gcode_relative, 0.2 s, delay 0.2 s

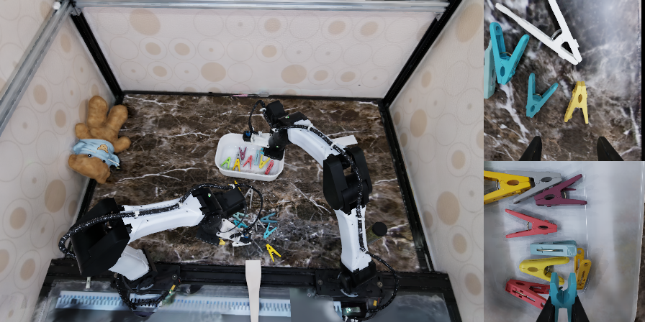R 432 -69 62, 19 18 -96, 96 -22 15, 16. L 133 106 59, 3 0 -100, -95 31 -3, 47. Camera -126 17 961, 50 1 -87, 3 -100 0

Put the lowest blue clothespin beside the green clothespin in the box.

T1 G91 G1 X-0.4 Y1.0 Z-1.0 A0.2 B0.4 C-0.2 S0.0
T2 G91 G1 X-0.6 Y0.0 Z0.0 A0.1 B0.3 C0.1 S48.6
